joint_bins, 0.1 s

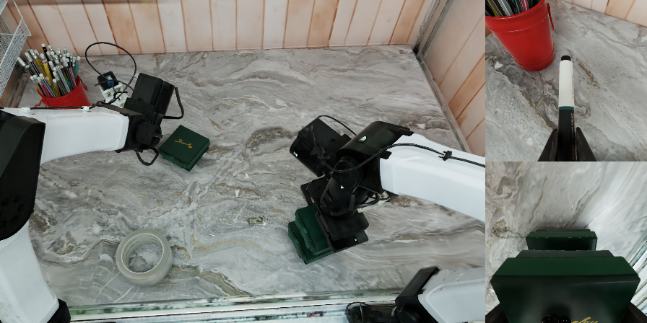R joints 39 75 49 -61 1 113, 166 -173 89, 4 4 -100, -96 -28 -5, 84. L joints -25 108 64 -13 -42 -45, 434 225 83, 65 42 -63, 53 -85 -2, 17. Camera -110 1 719, 56 -4 -83, -6 -100 1

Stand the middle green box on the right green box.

127 128 128 128 127 127 218 128 128 128 128 128 128 31
